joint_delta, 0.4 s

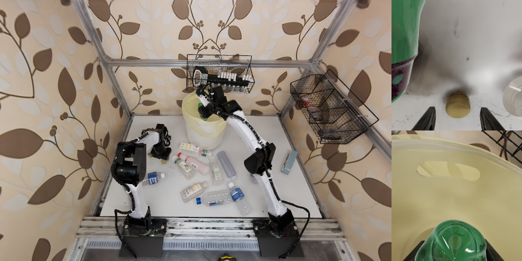R joints 31 142 156 -51 1 -16, 552 27 258, 69 40 -61, 63 -74 23, 56. L joints -6 111 74 -51 1 10, 355 260 32, 4 -3 -100, -28 -96 1, 47. Camera -126 65 883, 63 0 -77, 1 -100 0

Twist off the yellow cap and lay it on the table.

R498521511469501480523 L559405540427547623504
